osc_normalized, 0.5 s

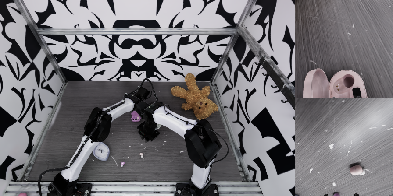R 233 -54 91, -14 20 -97, -69 -72 -4, 24. L 412 -146 41, -15 -80 -59, -97 24 -8, 19. Camera -116 -61 891, 62 -1 -78, 0 -100 1

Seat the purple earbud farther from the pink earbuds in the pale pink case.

[0.000, 0.000, 0.000, 0.000, 0.000, 0.000, 0.49, 0.002, -0.003, -0.007, 0.007, -0.010, 0.006, 0.68]
